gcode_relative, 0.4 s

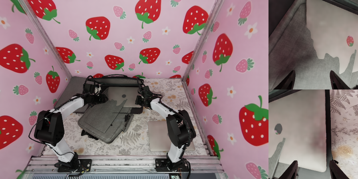R 415 -118 100, 50 30 -81, -6 -92 -38, 59. L 435 173 101, 47 -36 -80, -5 -92 39, 62. Camera -92 -88 879, 63 1 -78, 0 -100 -2

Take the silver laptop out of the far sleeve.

T1 G91 G1 X0.1 Y1.9 Z-9.4 A0.0 B0.0 C0.0 S60.2
T2 G91 G1 X-0.5 Y-1.3 Z-12.4 A0.0 B0.0 C0.0 S61.8
